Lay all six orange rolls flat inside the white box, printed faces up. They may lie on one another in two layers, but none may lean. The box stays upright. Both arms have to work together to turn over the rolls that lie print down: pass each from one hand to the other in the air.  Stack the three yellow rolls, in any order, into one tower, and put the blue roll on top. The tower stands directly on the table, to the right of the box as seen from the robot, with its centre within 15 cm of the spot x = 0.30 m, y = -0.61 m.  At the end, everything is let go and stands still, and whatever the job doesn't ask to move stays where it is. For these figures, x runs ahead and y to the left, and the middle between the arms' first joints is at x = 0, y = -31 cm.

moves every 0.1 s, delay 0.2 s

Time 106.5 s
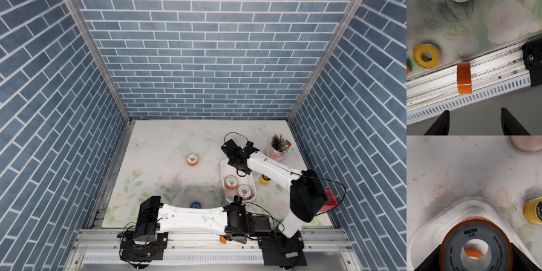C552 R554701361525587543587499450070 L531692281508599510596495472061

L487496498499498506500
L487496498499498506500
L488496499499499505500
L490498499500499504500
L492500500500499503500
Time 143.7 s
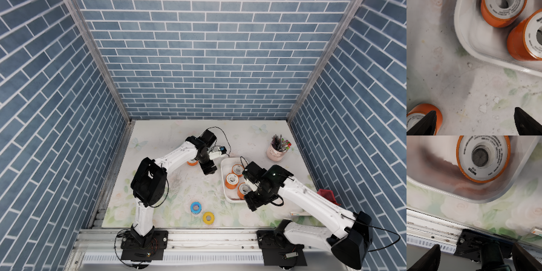C552 R564697310503600498590499543080 L511705361532594511536499407091

R455509493501506502500 L470490521505489491500
R462506496502506503500 L474488519505490492500
R460504497502506504500 L475490520505490492500
R457502496503506505500 L476494520505490491500
R450504494502505504500 L471498522505489491500
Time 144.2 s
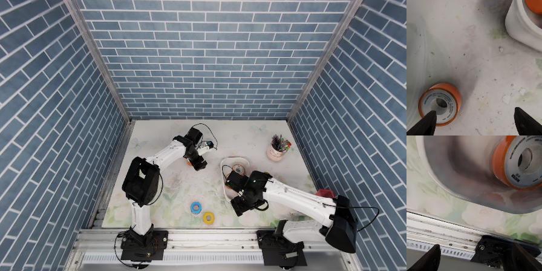C552 R551702305504600496591497541080 L498707369533593519550500413091

R459503495502504504500 L475496520505490492500
R462503496502505504500 L479493519506491493500
R463502495502505504500 L483492518506492492500
R456503493502504503500 L489490513505495493500
R452505492501503503500 L494488510505497494500
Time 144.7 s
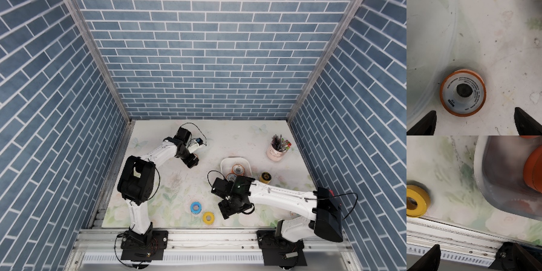C552 R538705303503600498592498538080 L486712375533591525562499421091

R453506492501503503500 L501485506505499495500
R461504494501503503500 L504486502504500495500
R467502494501503503500 L504487501503501496500
R472501494501503503500 L504487501503501496500
R474500495501503503500 L503487501503501497500
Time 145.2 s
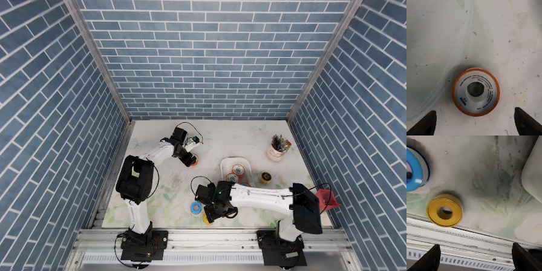C552 R523709300503600498593498537080 L482713378534589529566499425091

R478501495501502502500 L502490501502500498500
R481500496 L500496501
R483500496
R484499496 L499503500
R484499497 L499502500
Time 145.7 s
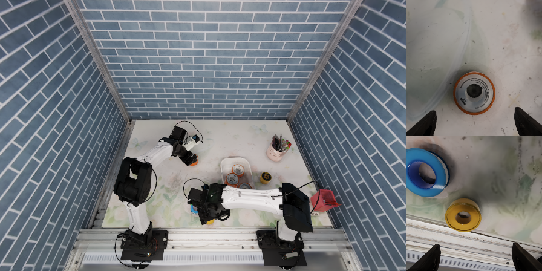C552 R515710298502600499594499535080 L483709378538587531565499424091

R485499497 L499502500
R487499497 L499502500
R490499497 L499502500
R492498498 L499502500
R493498498 L499502500
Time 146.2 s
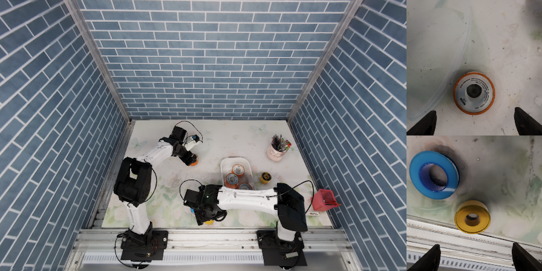C552 R512711297502600499594499535080 L483709378538587531565499424091

R493498498 L499502500
R493498498 L499502500
R494498499 L499502500
R497499499 L499502500
L499502500
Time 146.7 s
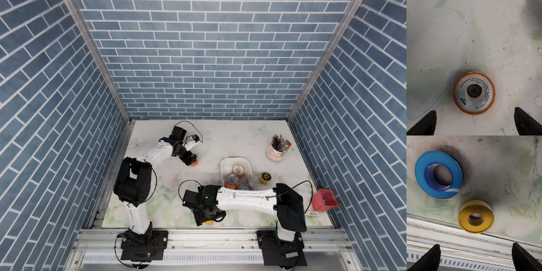C552 R510711297501600499594499535080 L483709378538587531565499424091

L500502500
L500502500
L500502500
L500502500
hold
R501515503
R503530506
R506543508
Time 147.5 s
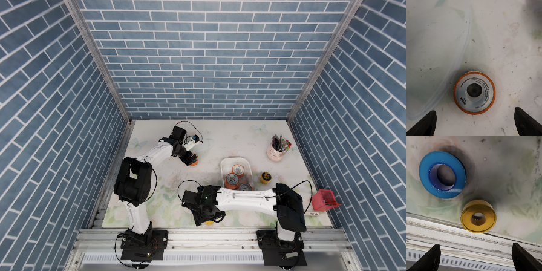C552 R510710297500600499594500535080 L483709378538587531566498424091

R506536507
R501526507
R498517506501500503500
R500512505
R503509504
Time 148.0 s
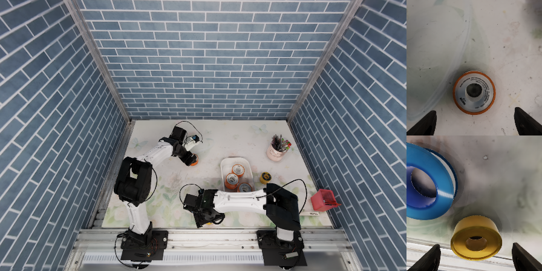C552 R511721297502600499594498534080 L483709378537588531566498424091

R504506503
R505505503
R506504503
R507504503
R506504502
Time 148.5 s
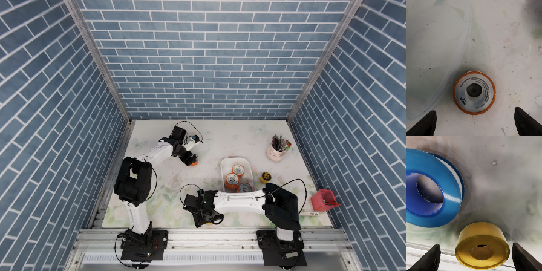C552 R509723297499600500594501534080 L483709378537587531566498424091

R504503502
R502501501
hold
R501500500500499500460
R500500500500500500460
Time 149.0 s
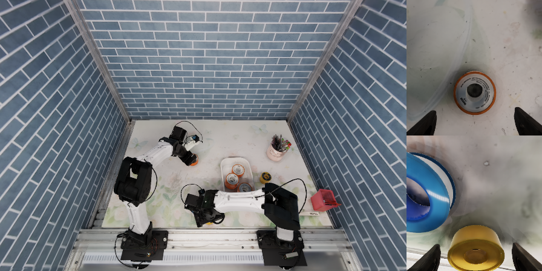C552 R511724298500600500594500534080 L483709378537587531566499425092

R500500500500500500460
R500500500500500500460
R500500500500500500460
R500500500500500500460
hold
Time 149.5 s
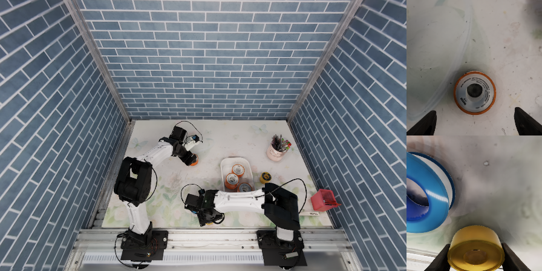C552 R511724298500600500594500535055 L483709378537587531566499425092

hold
R505482503
R510465507
R522453514
R528444520
R535443522
R538448522
R539451520
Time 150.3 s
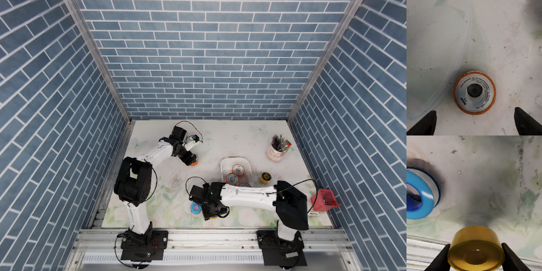C552 R516717302501600499594499533055 L483709378537587531566499425092

R539452520500497499490
R540459519500496500490
R540467519500496500490
R541474518500496500490
R531480512500495500490
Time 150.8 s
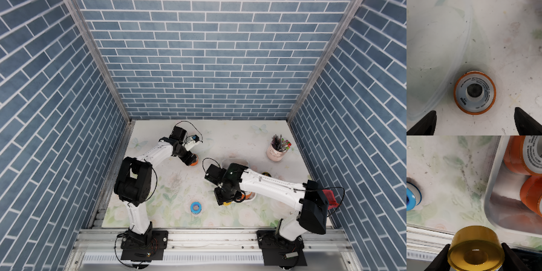C552 R531700315500600500595500531055 L483709378537587531566499425092

R530485512500495501490
R532488514500495501490
R537490519500496502490
R530491513500496501490
R528492511500495501490
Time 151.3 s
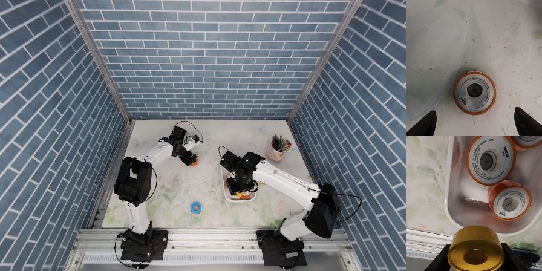C552 R545695323501600499595499531055 L483709378537587531566499425092

R529492513500495501490
R535492517500496502490
R529492513501496502490
R527493512501495502490
R528493513501494502490
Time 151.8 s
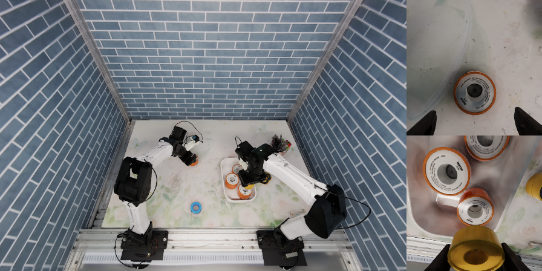C552 R557695331502600498595499530055 L483709378537587531566499425092

R533494517501495502490
R526494514501496502490
R522500515501495502490
R522506519501495502490
R526511523501496502490
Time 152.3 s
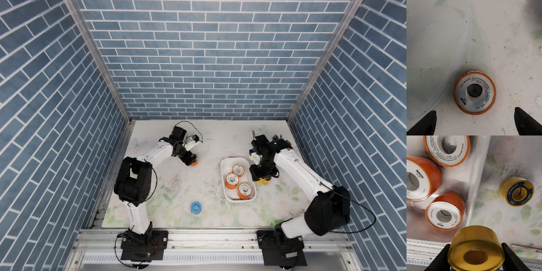C552 R571695338502600498595499530055 L483709378537587531566499425092

R521509520502496502490
R517509518503495502490
R514508516503495502490
R514509515502497502490
R511508513501497502490
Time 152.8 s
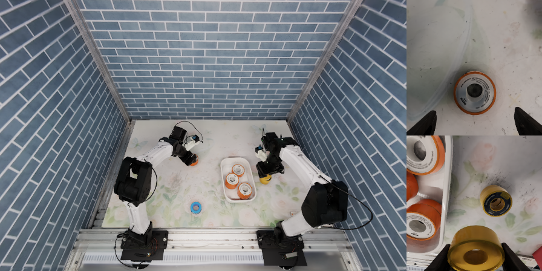C552 R582699345502600498595499532055 L483709378537587531566499425092

R508506511502497502490
R504503508502497502490
R503502507502498502490
R503502506
R503503506
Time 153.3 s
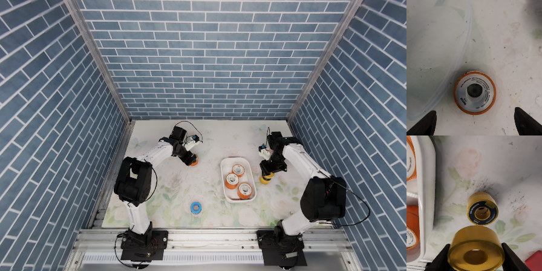C552 R587702349501600498594499534055 L483709378537587531566499425092

R504503506
R503502507
R501501506
R499499505
R498498504
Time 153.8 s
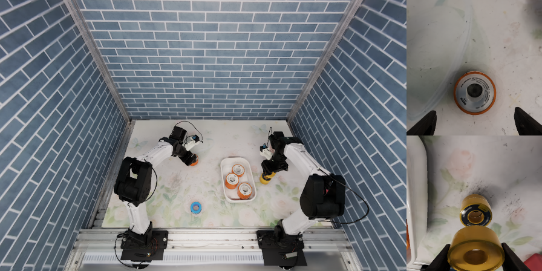C552 R590704351501600498594500534055 L483709378537587531566499425092

R497497503
R497497503
R497497503
R497497503
R498497503
R498497502
R498497502
R498498502
R498498502
R499498501
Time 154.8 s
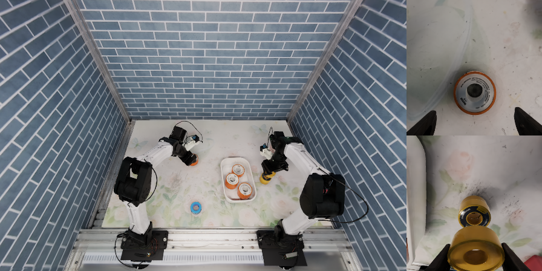C552 R590704351501600498594500535055 L483709378537587531566499425092

hold
hold
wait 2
R500513499 L504514502
R501526498 L508529504
R501539495 L511542506
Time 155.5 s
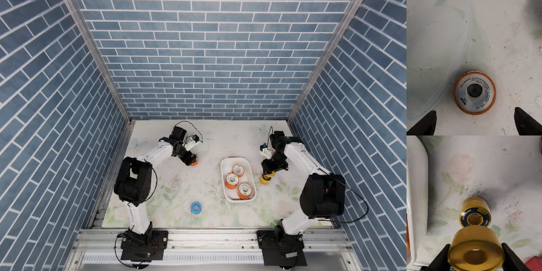C552 R590704352500600499594500535055 L483709378537587531566499425092

R501533496 L508537503
R501523500 L505525501
R501515504 L503512503
R501512502 L502508503
R501512498 L501511500
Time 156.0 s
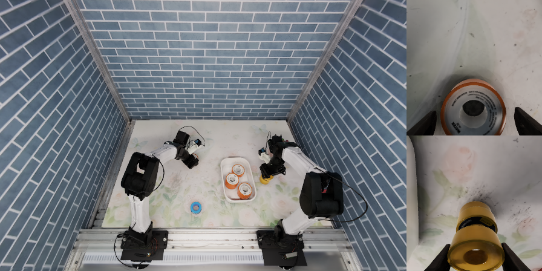C552 R590712351500600500594500535055 L486720380537588530565498424092

R501511495496500500490 L500512497
R501510494496500500490 L499510496
R501510493496500500490 L499508495
R501508494497500500490 L499507495
R501507494497500500490 L499508495
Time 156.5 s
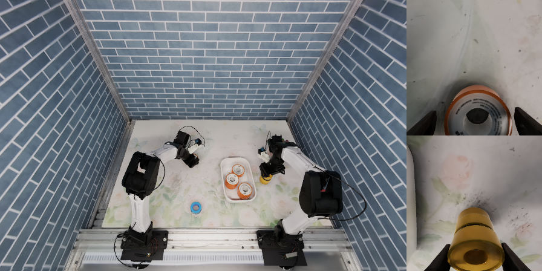C552 R590713353500600501594500535055 L486721382538587532565499424092

R500505496 L499508495
R500503498 L499507495
L499504497
hold
hold
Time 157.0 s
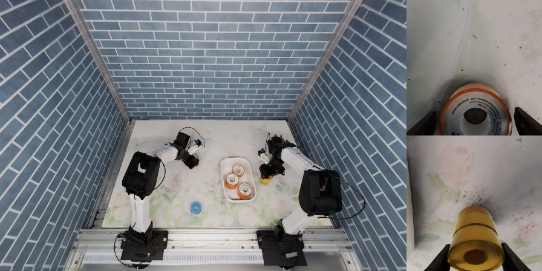C552 R590715351500600498594501535055 L486723381537587531566499425092

R500500500500500500523
R500500500500500500523
R500500500500500500521
hold
hold
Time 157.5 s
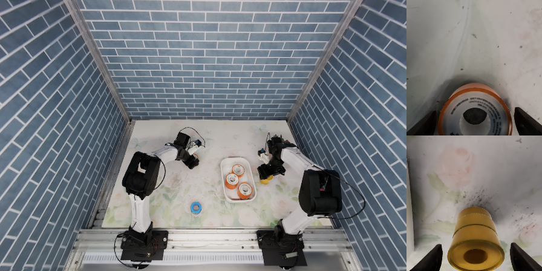C552 R590715351500600499594500535076 L486723381537587531566499425092

hold
hold
L500500500500500500460
L500500500500500500460
L500500500500500500460
L500500500500500500460
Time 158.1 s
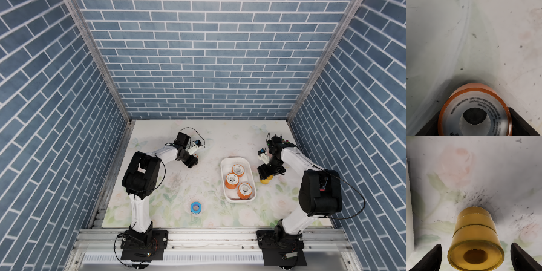C552 R590715351500600499594500535077 L486723381537587531566499425072

L500500500500500500460
L500500500500500500460
R500485501
R500470502
R500465504
R500452503 L506482498
